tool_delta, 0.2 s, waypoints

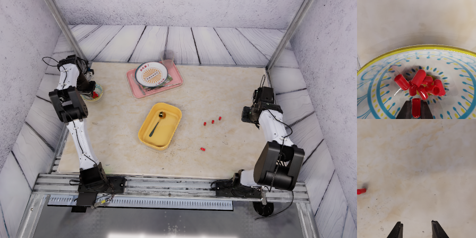R 345 830 471, 9 91 41, 98 0 -21, 30. L -483 910 657, -2 100 6, 100 2 -8, 8. Camera 951, 1 87 48, 100 -1 0

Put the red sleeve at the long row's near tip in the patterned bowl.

R500501500499500500501 L506498484502504499496
